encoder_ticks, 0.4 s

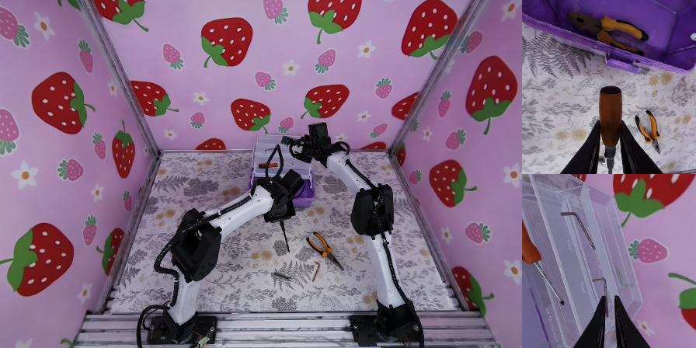R joints 18 142 132 -27 -8 -58, 635 -88 142, 72 35 -60, 70 -34 63, 13. L joints -45 114 97 -55 -6 -54, 331 0 106, 28 -13 -95, 15 -97 18, 24. Camera -117 65 880, 64 0 -77, -1 -100 -1
2248,3667,3547,1738,1961,1389,13,1540,3345,3148,1419,1980,1431,24

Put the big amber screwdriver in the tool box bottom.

2251,3620,3552,1693,1966,1403,13,1589,3379,3326,1306,1972,1279,0
